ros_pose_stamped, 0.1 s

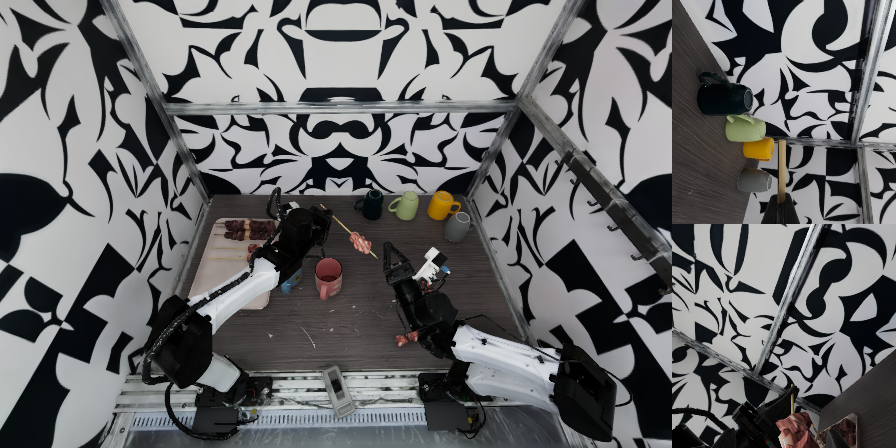R 267 -111 305, 93 29 22, 32 -36 -88, 52. L 412 43 279, 85 -45 -25, 17 -21 96, 3. Camera -128 41 909, 62 -2 -78, -2 -100 1
right_pose: {position: {x: 0.2674, y: -0.1111, z: 0.3047}, orientation: {x: -0.572, y: 0.246, z: -0.593, w: 0.510}}
right_gripper: {position: 0.0516}
left_pose: {position: {x: 0.4124, y: 0.0432, z: 0.2786}, orientation: {x: 0.699, y: 0.372, z: 0.342, w: 0.506}}
left_gripper: {position: 0.0027}

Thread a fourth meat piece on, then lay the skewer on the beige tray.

right_pose: {position: {x: 0.2647, y: -0.1247, z: 0.2640}, orientation: {x: -0.653, y: 0.223, z: -0.560, w: 0.459}}
left_gripper: {position: 0.0000}
